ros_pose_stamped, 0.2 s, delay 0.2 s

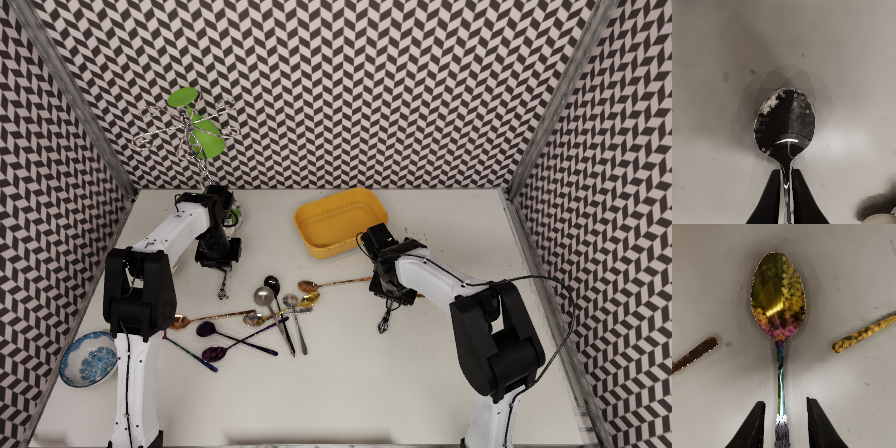R 373 -183 44, 27 -15 -95, -40 -92 4, 31. L 458 240 22, 1 0 -100, 1 -100 0, 8. Camera -88 -41 889, 62 0 -78, 0 -100 0
right_pose: {position: {x: 0.3727, y: -0.1826, z: 0.0443}, orientation: {x: 0.967, y: -0.200, z: 0.147, w: 0.049}}
right_gripper: {position: 0.0314}
left_pose: {position: {x: 0.4577, y: 0.2399, z: 0.0224}, orientation: {x: 1.000, y: 0.005, z: 0.005, w: 0.001}}
left_gripper: {position: 0.0080}

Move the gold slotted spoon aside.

right_pose: {position: {x: 0.3753, y: -0.1820, z: 0.0505}, orientation: {x: 0.966, y: -0.202, z: 0.157, w: 0.047}}
right_gripper: {position: 0.0324}
left_pose: {position: {x: 0.4605, y: 0.2418, z: 0.0180}, orientation: {x: 1.000, y: 0.001, z: 0.001, w: 0.001}}
left_gripper: {position: 0.0000}
